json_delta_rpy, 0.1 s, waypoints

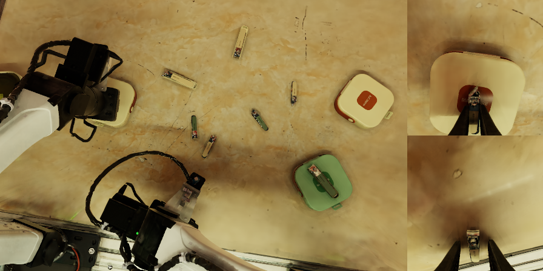R 82 57 14, 0 -1 -100, -38 -93 1, 32. L 317 251 43, 23 2 -97, 1 -100 -2, 11. Camera 150 0 767, 18 3 -98, 16 -99 0

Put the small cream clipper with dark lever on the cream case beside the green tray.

{"right": {"position": {"x": 0.4, "y": 0.3, "z": 0.6}, "rotation": {"roll": 0.5, "pitch": -0.1, "yaw": 0.2}}, "left": {"position": {"x": 8.8, "y": -1.0, "z": 1.0}, "rotation": {"roll": -0.5, "pitch": -1.5, "yaw": -0.6}, "grip": 0.00}}
